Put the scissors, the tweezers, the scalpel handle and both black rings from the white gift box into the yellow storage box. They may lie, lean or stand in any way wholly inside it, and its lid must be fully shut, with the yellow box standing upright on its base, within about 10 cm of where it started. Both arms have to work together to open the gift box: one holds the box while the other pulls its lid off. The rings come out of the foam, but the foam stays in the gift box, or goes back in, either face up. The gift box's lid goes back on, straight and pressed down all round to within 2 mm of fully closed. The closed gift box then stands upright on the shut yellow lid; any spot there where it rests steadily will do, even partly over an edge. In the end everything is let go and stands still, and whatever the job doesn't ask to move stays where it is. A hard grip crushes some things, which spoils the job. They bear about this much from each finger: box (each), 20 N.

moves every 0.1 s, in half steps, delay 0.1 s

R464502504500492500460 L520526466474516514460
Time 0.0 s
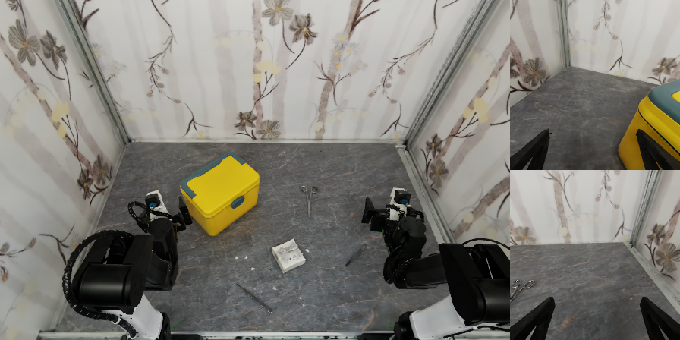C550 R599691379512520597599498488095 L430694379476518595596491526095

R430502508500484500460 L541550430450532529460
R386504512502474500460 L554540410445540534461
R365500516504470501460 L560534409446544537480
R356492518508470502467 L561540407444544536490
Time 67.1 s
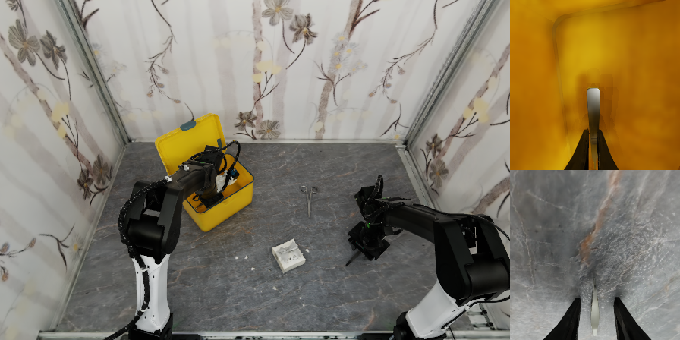C550 R581719349499600498565499424026 L460716398495595532557529423013

R498508500500498500486 L501496502500500500513
R499502496498498500494 L501496504
R499502496498500500494 L501496504
R499502496498500500494 L501496504
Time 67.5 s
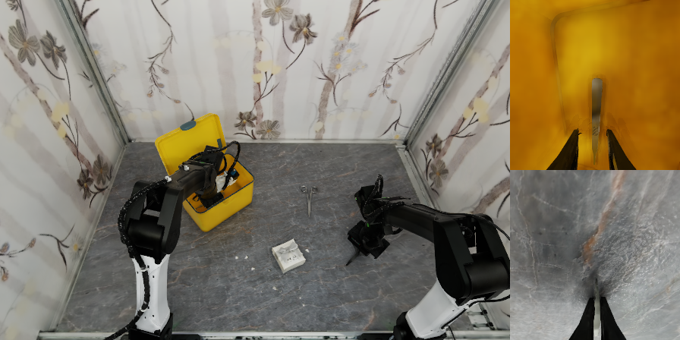C550 R581719349499600498565499424007 L459716398495595531557528423030

R500488490496498499494 L504462511511502496500
R503474480492500498494 L508426516519504496500
R502454476490500500494 L508386516528504494500
R504436474488500499494 L508358516536506494500
R496408493500498502494 L506350510538508495500
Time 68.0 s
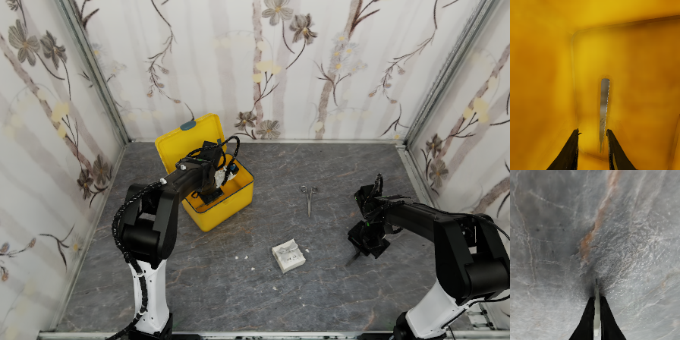C550 R581718349500600495565497424007 L460707400497592539558533426030

R489388510511496505494 L503358503536508496500
R452394546535482516494 L507358504539504491500
R417408575556470525494 L513354507542502485500
R392426577563460531494 L551384493542494461500
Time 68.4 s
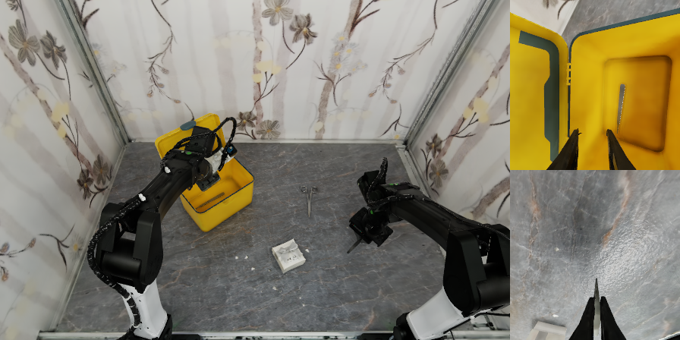C550 R577705354497600506568507427007 L460683401501582557558546433030

R382432583566456534494 L587414479540488435500
R382430575566454534494 L611458456529488420500
R383426569568452534494 L626480445520492414500
R381414562570450535494 L620480442515494411500
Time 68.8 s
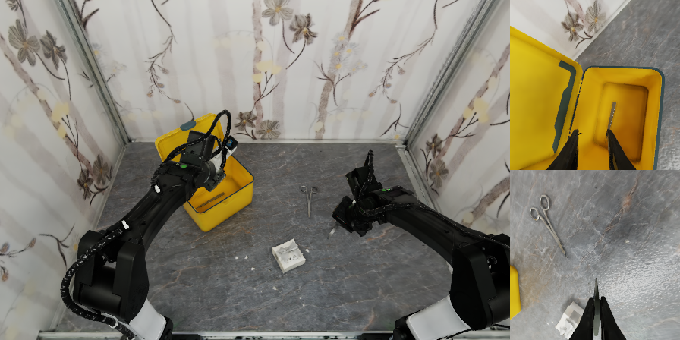C550 R561699365480593531578535448007 L470673395516570570573539444030

R379404560572448535494 L615470441513496409500
R378394556576448534494 L611460438512498406500
R377388551578448535494 L610458433507500407500
R382386540576448534494 L605460428501504408500
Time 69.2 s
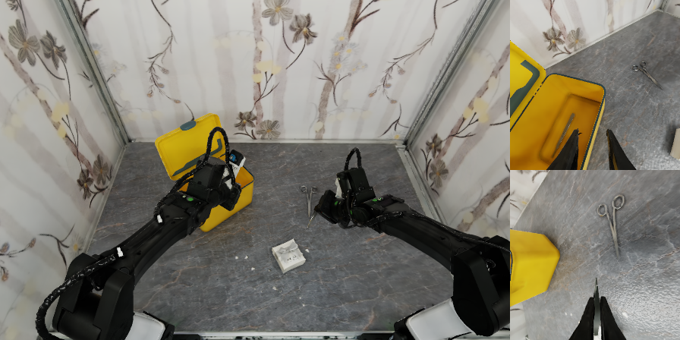C550 R545692372459577549580556479007 L486675382538559571585509447030

R384382532576450534494 L600460423498508411500
R396396523569454530494 L594478430493510424500
R407412513562458525494 L591492437490514438500
R429436504545466517494 L580506475490514463500
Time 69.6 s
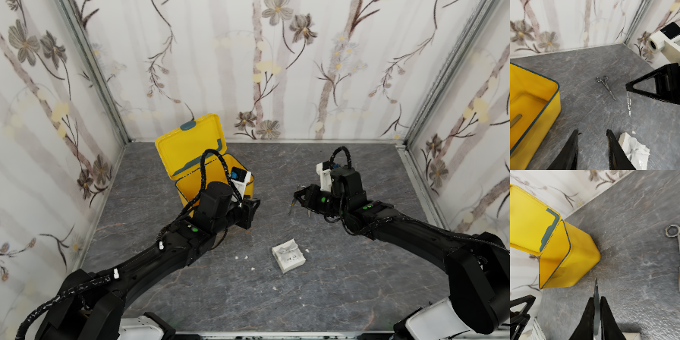C550 R529682377438554557572568514007 L501676369559545567581475446030

R447454498534472512494 L566518507492512484500
R468462497524480510494 L545514519496508493500
R480468497519486506494 L530494513501506494500
R487468495515488506494 L521474505508506492500
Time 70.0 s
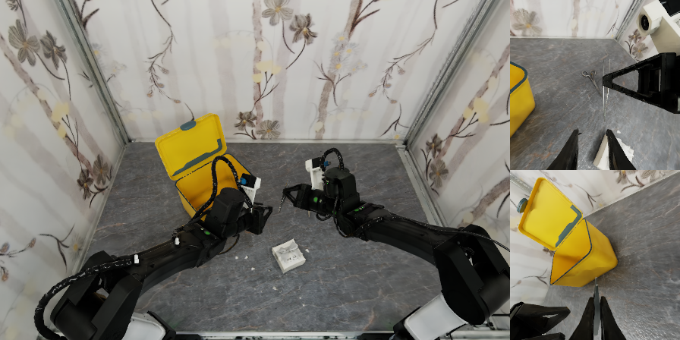C550 R522679378430545556567568529007 L509683367564547561577465447030

R489472495513490505494 L520472503510506492500
R491474494513490505494 L518474502508506492500
R491474496511492505494 L518476502508506492500
R493478494509494504494 L516478504508504494500
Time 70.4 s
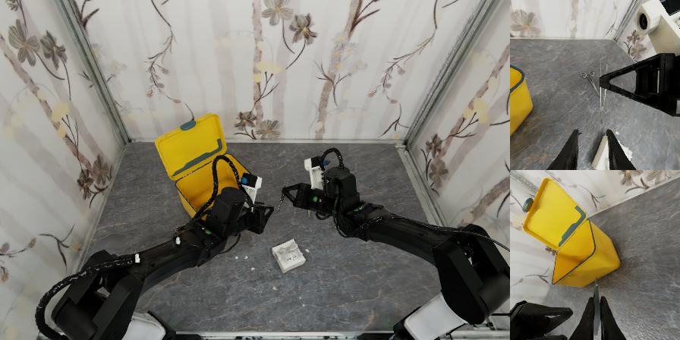C550 R521678378429543555566568532007 L510682367565545561576465446030

R497482495507496504494 L512486503505502495500
R499486498 L506496501
R500490498
R500488498 L498506500
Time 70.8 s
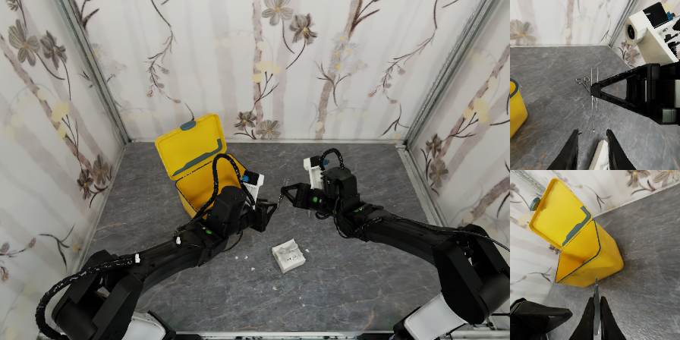C550 R520677378427540555564568535007 L512679368567541562574465443030

R502492499 L498508500
R502494499 L498506500
R502496500 L498506500
L498506500
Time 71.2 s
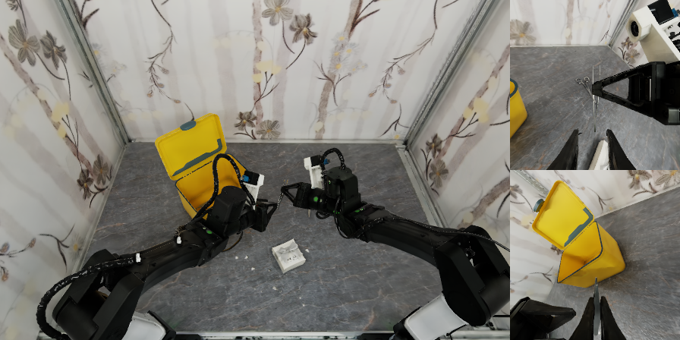C550 R520676378426539555564568536007 L512679368567541562574464443030

L498504500
L498504500
L498504500
L498504500
L512512511497500503500
L527520525494502507500
L534520531494502507500
L534514529497502505500
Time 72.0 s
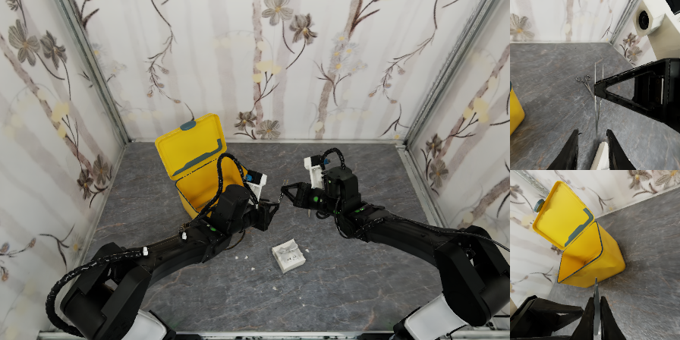C550 R520676378426539555564568536007 L514682370566544560575464444030

L526510522
L522510520499502504500
L513504513
L508496508
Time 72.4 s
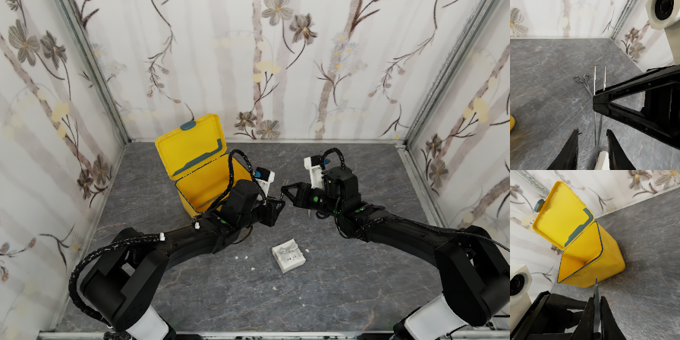C550 R520676378426539555564568536007 L518685374566547558575464444030

L503494503
L502496500
hold
hold
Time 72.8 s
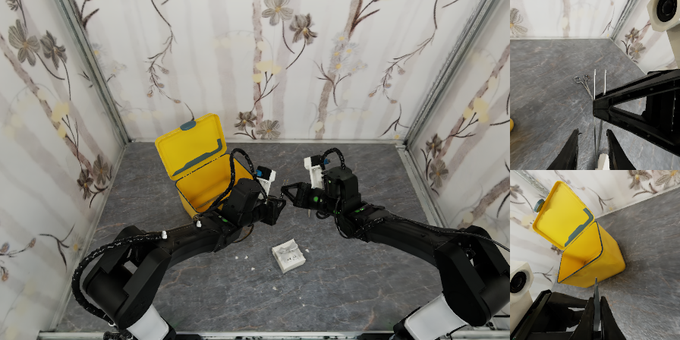C550 R520676378426539555564568536007 L519684374566547558575464444030

hold
hold
hold
hold
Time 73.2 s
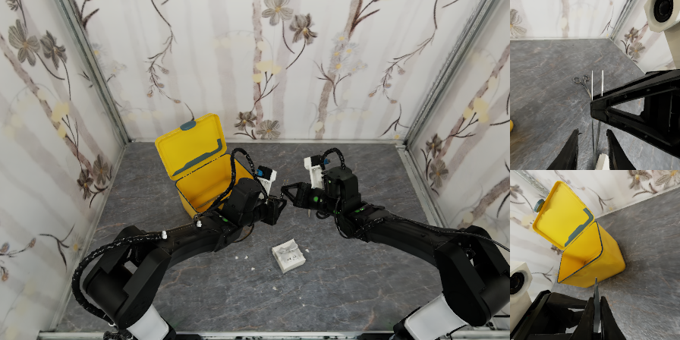C550 R520676378426539555564568536007 L519684374566547558574465443030

L500500500500498500470
L500498500500498500470
L500498502500498500490
hold
